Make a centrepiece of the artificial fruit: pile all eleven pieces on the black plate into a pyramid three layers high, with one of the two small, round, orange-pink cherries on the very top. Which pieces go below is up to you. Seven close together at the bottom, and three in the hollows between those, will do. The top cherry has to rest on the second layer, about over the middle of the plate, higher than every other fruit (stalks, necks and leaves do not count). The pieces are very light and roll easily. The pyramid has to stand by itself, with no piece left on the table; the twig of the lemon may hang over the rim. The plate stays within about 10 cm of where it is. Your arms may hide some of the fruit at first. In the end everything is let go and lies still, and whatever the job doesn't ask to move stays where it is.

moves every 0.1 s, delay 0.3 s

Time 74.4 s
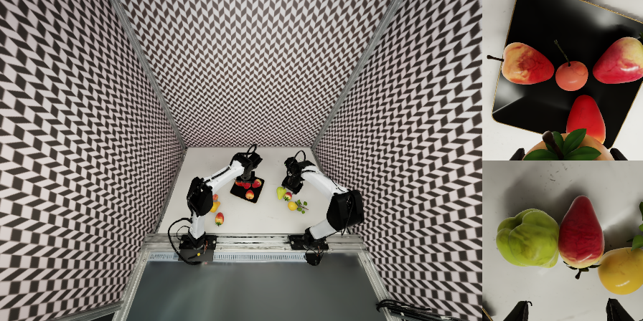C551 R573695345499600499576500435050 L507687360504598521599498489057

R508498495500504499500 L502499503501504502500
R506499495500503499500 L500499502501503502500
R506499495 L500499502501503502500
R506499495 L500499502501503502500
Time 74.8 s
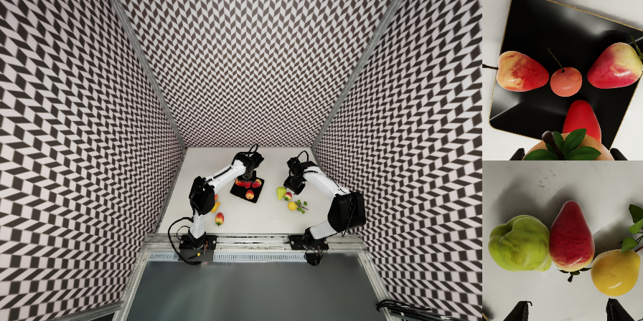C551 R575695345499600499573501432050 L509687361504597522599499486057

R505499497 L500499502501503502500
R504499498
R503500498
R502500498
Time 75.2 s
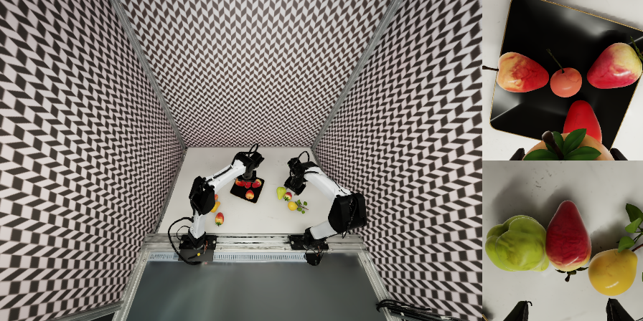C551 R576695344499600500573501431050 L509687362504597523599499485057

R502501499
R501500499
hold
hold
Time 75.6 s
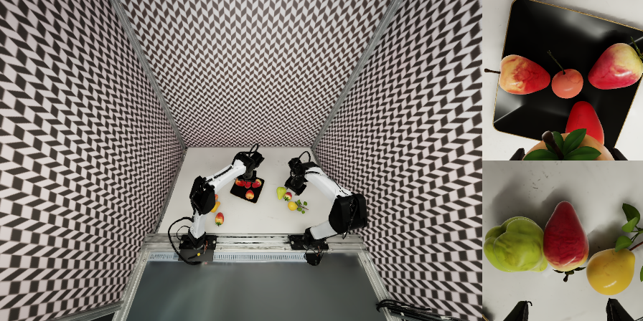C551 R577695344499600500572501430050 L509687362503597523599501483057

hold
L502507513498500499500
L505513527497501498500
L505515531497502498500
R499509501500500500505 L502518534496502497500
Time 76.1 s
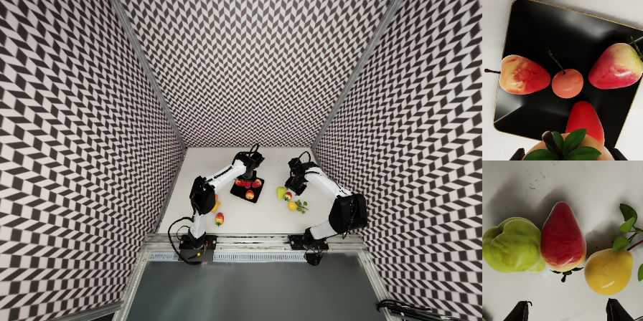C551 R577695343500600499572500430050 L509687362503597523599501483057

R498517501500500500505 L503517534495503497500
R498521502 L506513531496503496500
R497524505 L505519529495504496500
R496527508 L503525525493504497500
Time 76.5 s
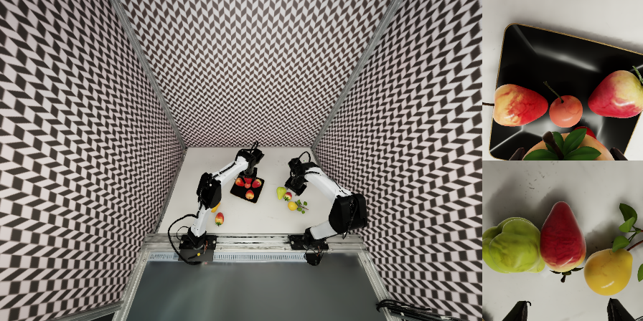C551 R577696343500600499572499430053 L512692372503598521598501482057

R496525508 L502522520494503497500
R496527508 L501529516494503498500
R496527508 L499534511493503498500
R497522507 L501526508495502498500
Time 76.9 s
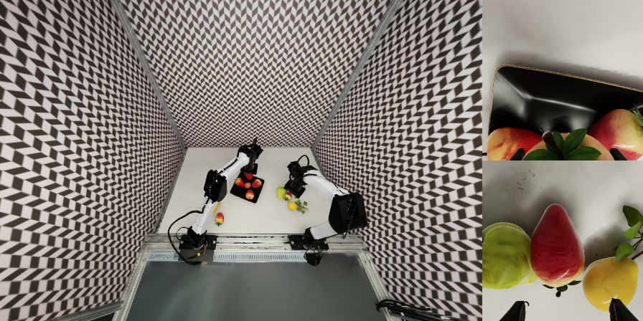C551 R577702342500600498571499430054 L514698383506598519598498479057

R497522506 L500524505493501500500
R496521507 L500519503491500502500
R497523506 L500515499493500501500
R497523504 L495517490493499501500
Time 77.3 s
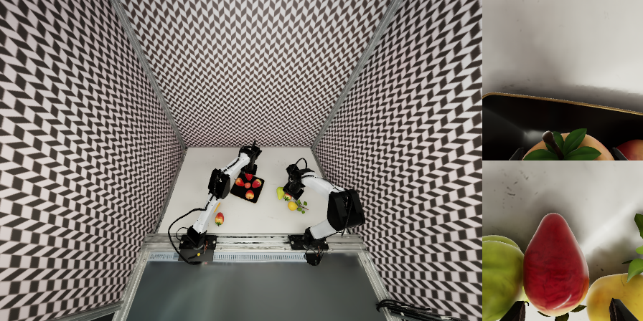C551 R577708342500600499571499429054 L514708386505599513597498477057

R497519504 L491515481493499502500
R497516504 L495505486497499499500
R497513505 L498499492
R497512504 L498503493
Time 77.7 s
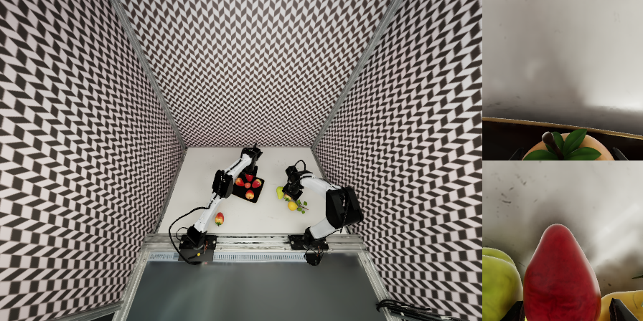C551 R577713343500600499571500429054 L515715387503600508597499476057

R497510503 L500501496
R497509502 L499501495
R497508501499500500495 L499501495498499498514
R497509501499500500495 L499501495498499499509
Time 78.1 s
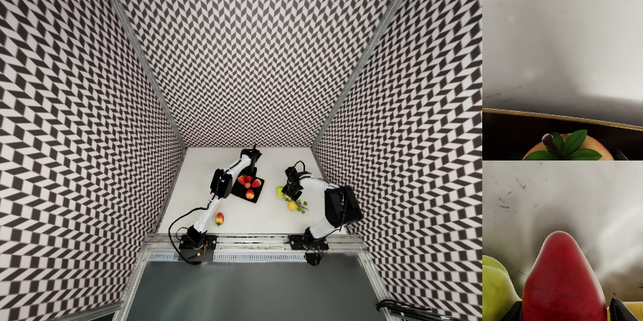C551 R577714343500600500571500429054 L514715385503600507597499476057

R497509500498499500494 L499500495
R498507500498499500494 L500494499
R498504500499499501494 L500493500
R498503500499499501494 L500493500
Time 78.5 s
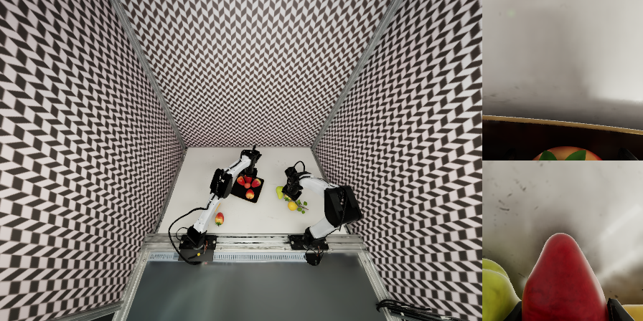C551 R577715344500600500570500429050 L513717384502600506597499476067

R498503500499499501495 L500493500
R498503500499499500495 L500493501
R498480500499499501507 L500482501
R498457500 L500472501501500499500
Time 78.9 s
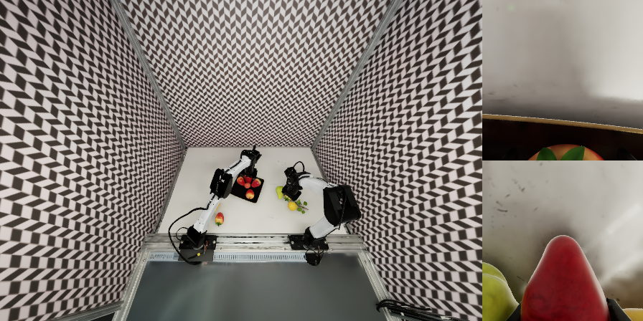C551 R577716344500600499571500429048 L513717384503600506597499476067

R497451502500493502500 L497461497503498497500
R496453501502488502500 L494455491505496496500
R497463495501484503500 L490457486504495496500
R494471493500482503500 L486470480503495497500
